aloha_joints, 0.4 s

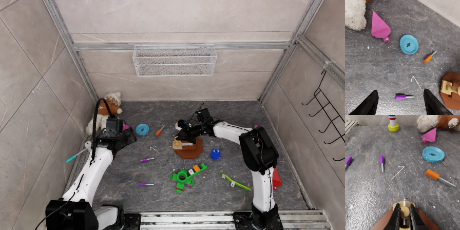R joints 27 122 81 -13 -51 -45, 385 31 100, 0 86 -50, 100 0 -1, 13. L joints -4 70 54 -34 0 -28, 339 284 178, 64 -5 -77, 30 -91 30, 64. Camera -122 67 897, 64 -1 -77, -1 -100 0
[-0.062, 1.221, 0.935, -0.585, 0.000, -0.481, 0.68, 0.478, 2.122, 1.419, -0.230, -0.887, -0.788, 0.14]

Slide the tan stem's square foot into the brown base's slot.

[-0.062, 1.221, 0.935, -0.585, 0.000, -0.481, 0.69, 0.467, 2.139, 1.404, -0.205, -0.893, -0.801, 0.00]
